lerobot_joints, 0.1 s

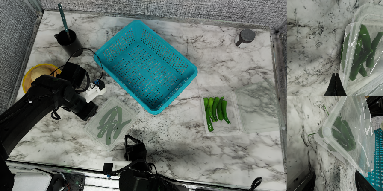R joints 79 102 36 24 33 -40, 162 61 37, 66 51 -55, 64 -1 76, 64. L joints -10 97 61 -57 17 19, 264 210 52, -9 -28 -96, -46 -84 29, 0. Camera 148 -3 756, 28 3 -96, 11 -99 0
{"right_j1.pos": 79.2, "right_j2.pos": 101.6, "right_j3.pos": 36.1, "right_j4.pos": 24.0, "right_j5.pos": 33.4, "right_j6.pos": -39.9, "right_grip.pos": 70, "left_j1.pos": -10.0, "left_j2.pos": 97.2, "left_j3.pos": 61.3, "left_j4.pos": -56.7, "left_j5.pos": 17.1, "left_j6.pos": 19.0, "left_grip.pos": 0}

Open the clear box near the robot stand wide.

{"right_j1.pos": 79.1, "right_j2.pos": 102.5, "right_j3.pos": 36.1, "right_j4.pos": 23.7, "right_j5.pos": 33.2, "right_j6.pos": -40.6, "right_grip.pos": 71, "left_j1.pos": -10.4, "left_j2.pos": 96.1, "left_j3.pos": 59.9, "left_j4.pos": -56.9, "left_j5.pos": 17.3, "left_j6.pos": 19.4, "left_grip.pos": 0}
